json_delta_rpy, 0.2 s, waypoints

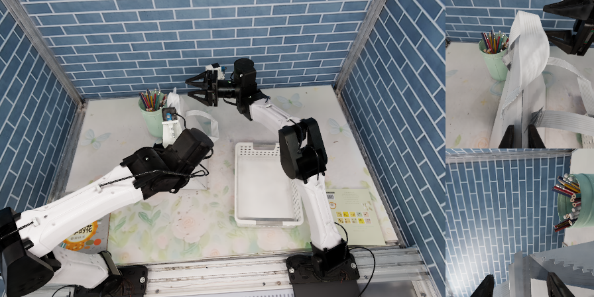R 526 55 258, 13 99 -1, -2 -1 -100, 49. L 308 89 277, 86 11 -50, 11 -99 -2, 14. Camera -113 -20 860, 55 -2 -83, -6 -100 -1

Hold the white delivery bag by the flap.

{"right": {"position": {"x": 0.1, "y": 0.0, "z": 0.3}, "rotation": {"roll": 0.0, "pitch": 0.0, "yaw": -0.1}, "grip": 0.55}, "left": {"position": {"x": -0.1, "y": 4.7, "z": 7.4}, "rotation": {"roll": 0.5, "pitch": -1.1, "yaw": 0.4}}}
